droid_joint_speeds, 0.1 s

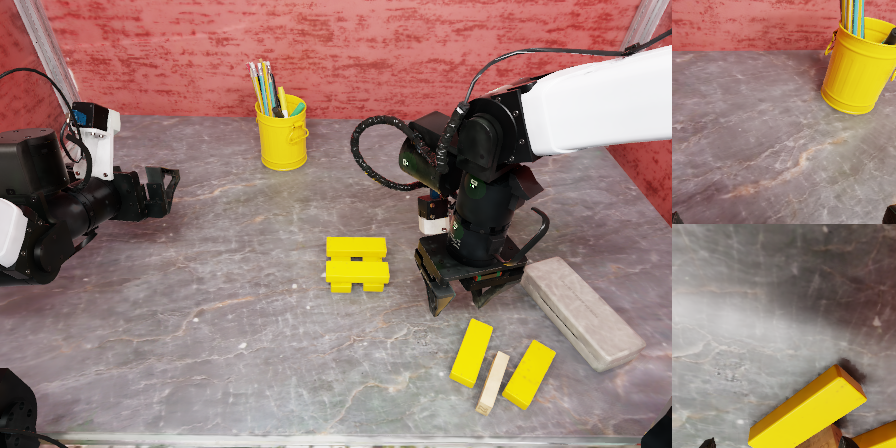R joints 39 93 60 -60 -1 23, 200 -143 71, -4 -2 -100, 28 -96 1, 52. L joints 5 87 19 50 17 -2, 380 285 117, 93 -22 -30, -20 -97 11, 90. Camera -123 14 495, 73 -1 -68, 0 -100 2

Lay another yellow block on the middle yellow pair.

[-0.29, -0.51, -0.47, -0.05, 0.02, 0.98, 0.41, 0.00, 0.00, 0.00, 0.00, 0.00, 0.00, 0.00]
